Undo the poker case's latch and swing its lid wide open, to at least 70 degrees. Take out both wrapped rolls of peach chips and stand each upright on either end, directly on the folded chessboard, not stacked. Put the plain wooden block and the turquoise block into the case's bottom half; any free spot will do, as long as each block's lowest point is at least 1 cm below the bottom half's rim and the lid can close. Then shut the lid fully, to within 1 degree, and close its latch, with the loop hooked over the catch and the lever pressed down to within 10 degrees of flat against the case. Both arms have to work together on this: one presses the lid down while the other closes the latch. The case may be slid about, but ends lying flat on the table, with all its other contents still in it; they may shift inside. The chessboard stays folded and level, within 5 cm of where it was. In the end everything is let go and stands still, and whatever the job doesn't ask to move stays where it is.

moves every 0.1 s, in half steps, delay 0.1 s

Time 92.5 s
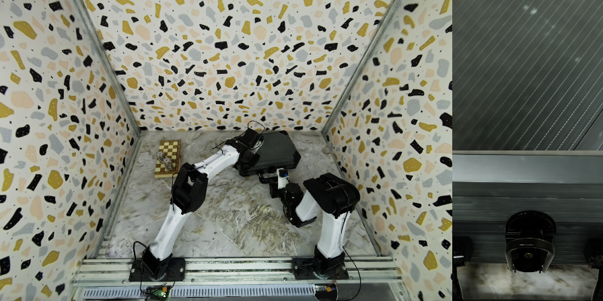C550 R561710383480530593598501520047 L533692398535583544578500437000

R500484533512502500500 L508486510509500494500
R500498529506502499500 L508486510506500494500
R500510526 L507486512506500494500
R501514524 L507486512506500494500
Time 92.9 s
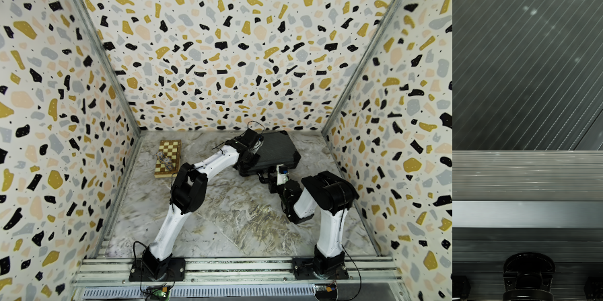C550 R560706388480523595598501520047 L533692398535582544578500437000

R504516517 L508494510506500494500
R505518508 L508502510506500494500
R506520502 L508514510506500494500
R504520500495502497500 L508526510505500496500
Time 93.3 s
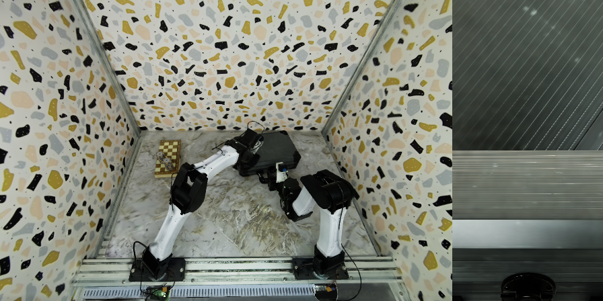C550 R560706390481521596598501519047 L533692398536582545578500437000

R504518500 L508524510505500496500
R502510501 L508524510
L506524509
L506524509
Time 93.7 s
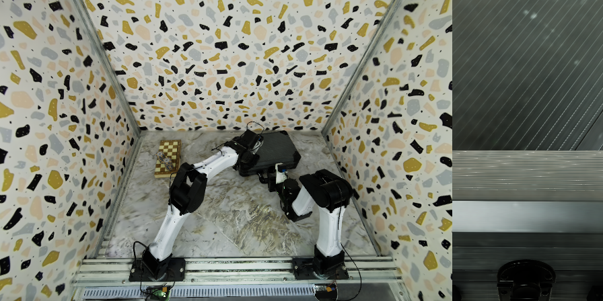C550 R560708390481524595598500519047 L533692398537581546578500437000

R502500501500500500495 L505524508
R502500501500500500495 L505524508
R500500500500500500492 L505524508
R498500499500500500492 L505524508
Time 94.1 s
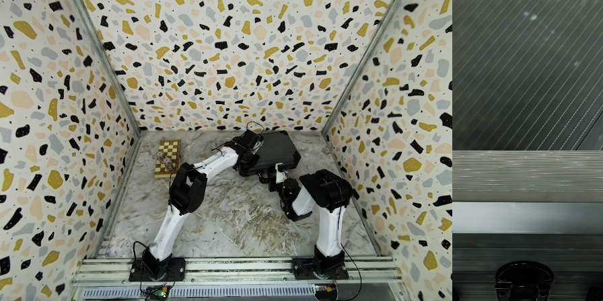C550 R561708391482524595598500519041 L533692399537580546578500437000

R498500499500500500492 L505524508
R498500499500500500492 L505524508
R498500499500500500492 L505524508
R498500499500500500492 L505524508
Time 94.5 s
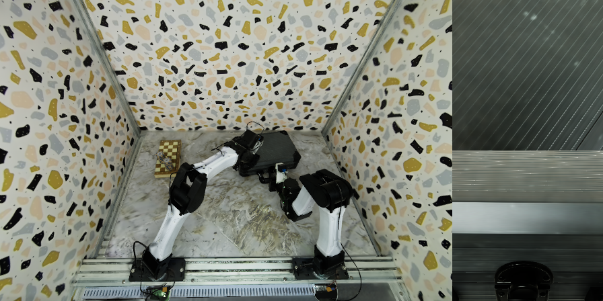C550 R561708391482524595598500519030 L533692399537580546578500437000

R500500500500500500492 L505524508
R500500500500500500492 L505524508
R500500500500500500495 L505524508
R500500500500500500495 L505524508
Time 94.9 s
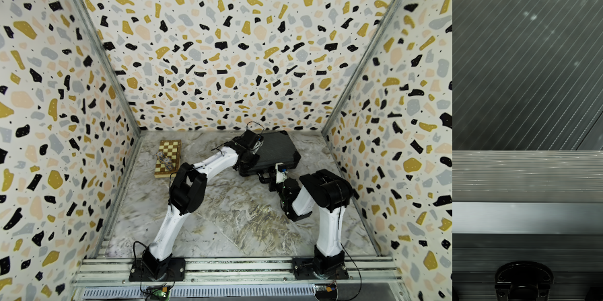C550 R561708391482524595598500519026 L533692399537580546578500437000

R500500500500500500506 L505524508
L505524508
L505524508
L505524508
L505524508
L505524508
L505524508
L505524508
L505524508
L505524508
L505524508
L505524508
L505524508
R499498502488500497500 L505524508
R501496503474500495500 L505524508
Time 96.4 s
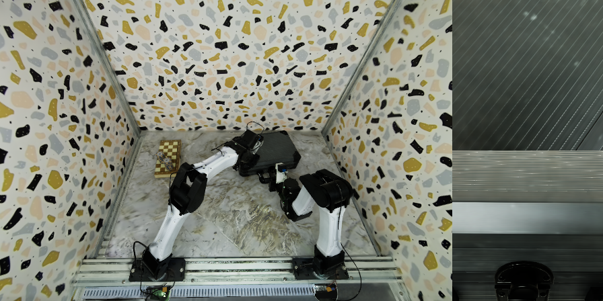C550 R561708391482524595598500519026 L533692399537580546578500437000

R500492504464500493500 L505524508
R498488503460500491500 L505524508
R498494503458500492500 L505524508
R498498503455500492500 L505524508
